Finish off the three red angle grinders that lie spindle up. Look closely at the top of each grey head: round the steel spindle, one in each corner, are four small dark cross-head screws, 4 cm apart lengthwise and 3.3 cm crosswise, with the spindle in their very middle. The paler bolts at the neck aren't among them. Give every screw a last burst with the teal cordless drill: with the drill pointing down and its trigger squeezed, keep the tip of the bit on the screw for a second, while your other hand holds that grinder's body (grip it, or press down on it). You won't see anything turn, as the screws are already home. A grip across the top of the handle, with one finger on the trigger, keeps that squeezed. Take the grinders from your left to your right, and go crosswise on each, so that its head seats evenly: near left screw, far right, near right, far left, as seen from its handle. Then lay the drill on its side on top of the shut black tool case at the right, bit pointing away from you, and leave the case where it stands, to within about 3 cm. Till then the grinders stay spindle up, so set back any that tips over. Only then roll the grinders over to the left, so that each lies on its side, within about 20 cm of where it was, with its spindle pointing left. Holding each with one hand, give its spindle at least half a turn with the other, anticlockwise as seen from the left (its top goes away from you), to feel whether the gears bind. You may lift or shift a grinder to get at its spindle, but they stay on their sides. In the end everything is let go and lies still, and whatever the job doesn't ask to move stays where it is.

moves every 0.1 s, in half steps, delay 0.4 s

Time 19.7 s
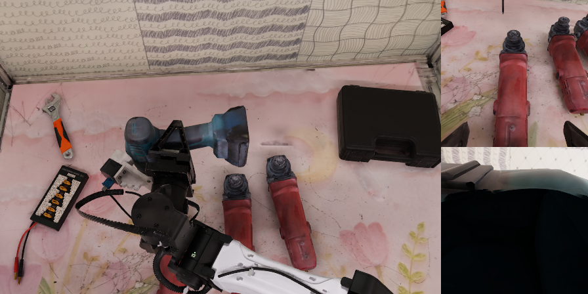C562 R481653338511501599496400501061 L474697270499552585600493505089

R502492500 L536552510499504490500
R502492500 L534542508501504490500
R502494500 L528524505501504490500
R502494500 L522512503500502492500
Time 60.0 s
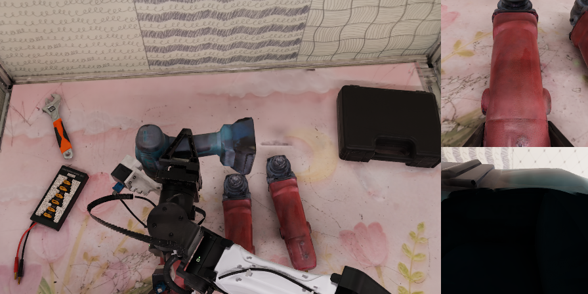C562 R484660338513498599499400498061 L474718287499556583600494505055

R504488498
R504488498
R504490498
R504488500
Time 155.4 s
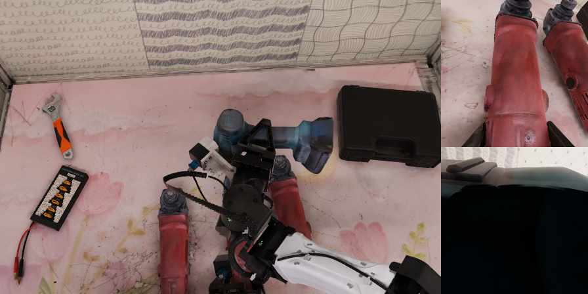C562 R519662345532498595495400500061 L509717295512550586595470504056

R503450486511498515490 L500496502500498500528
R503434484513498519490 L501478510508494494500
R505422480515496521490 L501472514510492493500
R505408478517496523490 L501472512510492493500
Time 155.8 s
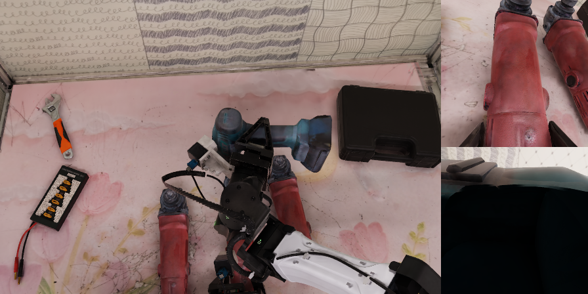C562 R518662345532499595494400501061 L509719294513553584596471503073

R507402476519496525490 L501472512510492493500
R511394475519496527490 L501472510510494493500
R515398477519498525490 L498446502508494492500
R519406479517498525490 L492422494508494492500
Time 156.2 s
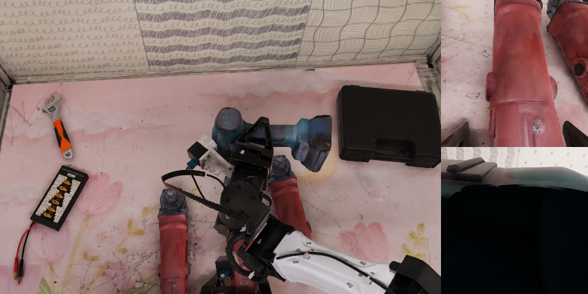C562 R518661345532499595494400501061 L509720293513555582596473503087

R517420481515498521490 L492424494506496492500
R517430485513498519490 L496418494508492494500
R521434489513500517490 L494422492510488499500
R519436489511500517490 L496440492508488500500
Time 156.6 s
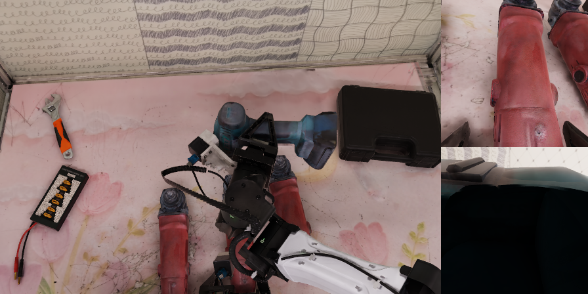C562 R519656345532497595498400498061 L507717294511553584596473505087

R530434496511502515490 L520448503514482499500
R536434500511504513490 L541462516518476501500
R544432504511504513490 L567484521518476501500
R548430506509506513490 L573506520516480503500
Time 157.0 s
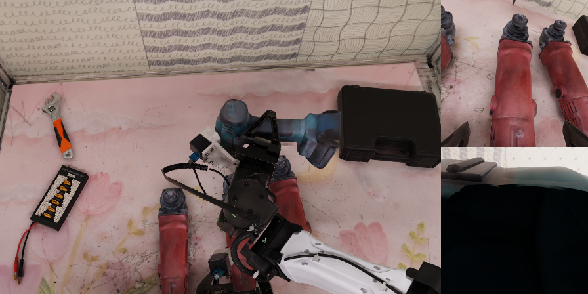C562 R520654344533497594498400497061 L507705293509548587595469507087

R536430500511502513490 L543514512512486505500
R532428498511502513490 L548514508510488503500
R532430498511502513490 L558512507510488503500
R526432495511500513490 L556510503508490500500
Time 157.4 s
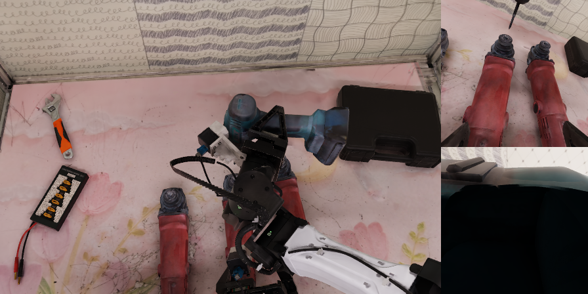C562 R525655347537497593496400499061 L516699297501541591593465515087

R530434500511502513490 L548516496506494504500
R532434502511502513490 L536516494504496506500
R524434499511500513490 L530514498504496506500
R522442499509500511490 L528514495502498506500
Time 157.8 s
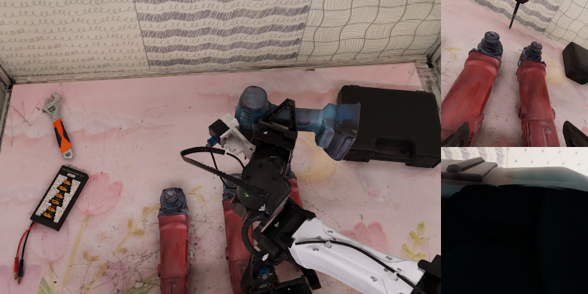C562 R529654350540498591495400500061 L526701299495537593591464519087

R518448499509498511490 L522514493502500508500
R512456499510498509490 L516512493502500508500
R506462500510496509490 L510512493502500506500
R500466498508496508490 L502510492502500506500
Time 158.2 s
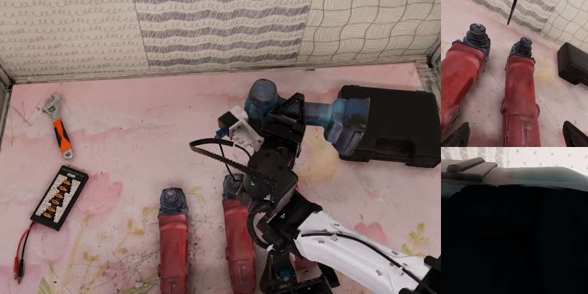C562 R533654352544499590493400502061 L533702300493535593590462521087

R496472498508496508490 L500510494500500506500
R492474498508496508490 L502510494500502506500
R492480498508496508490 L504510494500502506500
R490486499506496508490 L504510494
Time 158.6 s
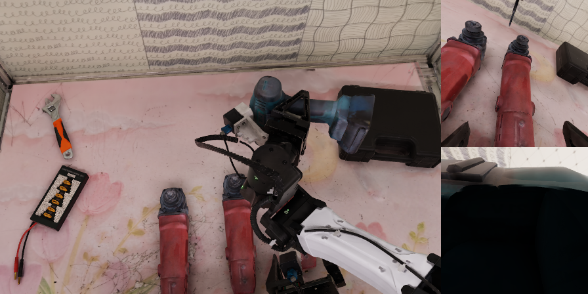C562 R536654354545499589492400503061 L536702300492534594590463521087

R490488499506496508490 L502506494
R490490499506496508490 L500502498
R490490499506496508490
R490488499508496508490
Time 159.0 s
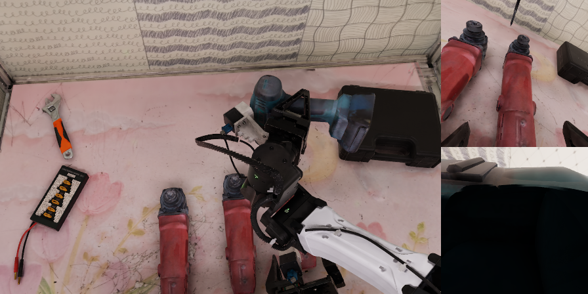C562 R536654354545499589491400504061 L536703300492534594591464521087

R492484500508496508490
R492482498509496511490
R492480498509496511490
R494480498509496511490
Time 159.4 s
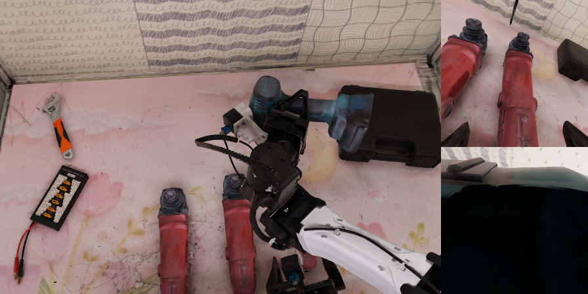C562 R535655354545500589490401505061 L536704299492534594591465521087

R494480498509496511490
R494480496507498510490
R496482496508498508490
R498486496506498506490
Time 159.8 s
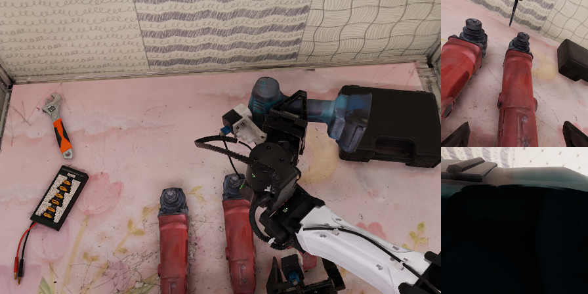C562 R535655354545500589490401505061 L536704299492534594591465521087

R502490498
R500494498
R502496498
R502496496
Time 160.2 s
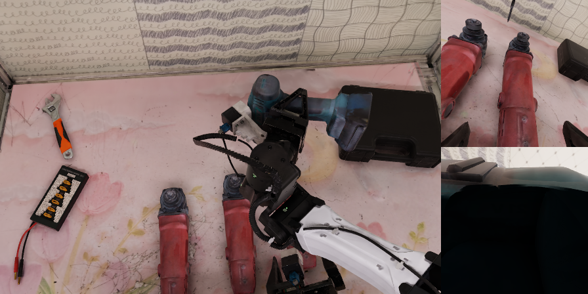C562 R535654355544499590493400502061 L536704299492534594592465521087

R502496498
R502496496
R502496496
R502496496
R504496498
R504496498
R502496496
R502498496
hold
R502504500
R500508500
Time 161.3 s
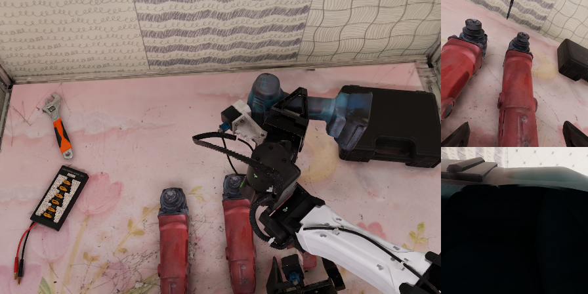C562 R534653355544499590494400501061 L536704299492534594592466521087

R500508500
R500508500
R500506500
R500504500
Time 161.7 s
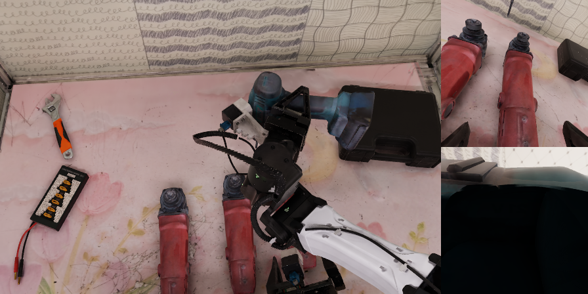C562 R535652354544498590495400500061 L536704299492534594592466521087

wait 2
L503508512488504501500
R502504498 L509516526476510503500
R506504492502502502490 L516534535470512502500
R511504487 L522548541472512499500
R519498477506502504490 L528554532480510497500
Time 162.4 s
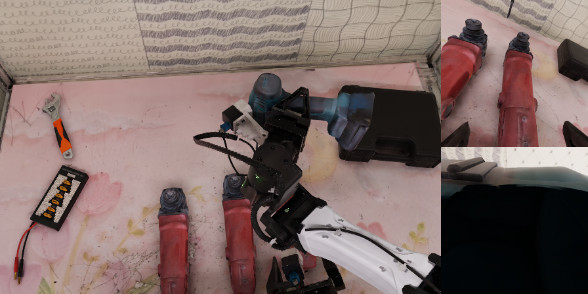C562 R535652354544498590495400501061 L536704299492534594592466521087

R526488469508504506490 L533562520486510495500
R532482462509504511490 L531566512490508497500
R532478458511504511490 L528564509492506500500
R534480454511504511490 L524544503494506498500
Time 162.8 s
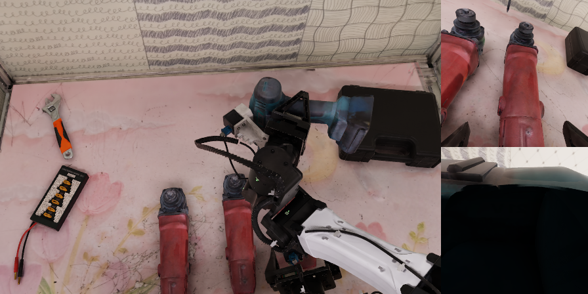C562 R536655354544499590493400502061 L536707305493543590593470522087

R532486456509504511490 L520526505494504496500
R520490469506502506490 L518516505496502494500
R513494475504502504490 L514516503496502496500
R509498476 L514516503496502496500
